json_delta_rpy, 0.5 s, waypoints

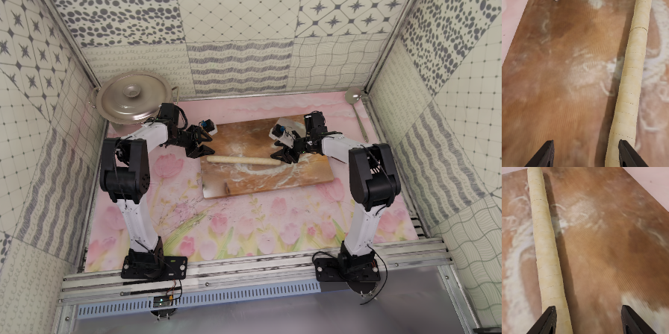R 408 -87 70, 25 74 -63, 96 -28 5, 53. L 417 158 76, 22 -73 -65, -97 -24 -6, 52. Camera -185 20 944, 51 -1 -86, 1 -100 2

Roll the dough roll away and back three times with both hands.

{"right": {"position": {"x": -13.3, "y": 27.7, "z": -2.1}, "rotation": {"roll": -0.6, "pitch": 4.1, "yaw": 11.2}, "grip": 0.58}, "left": {"position": {"x": -14.2, "y": -21.9, "z": -1.7}, "rotation": {"roll": -0.8, "pitch": 3.3, "yaw": -12.6}, "grip": 0.57}}
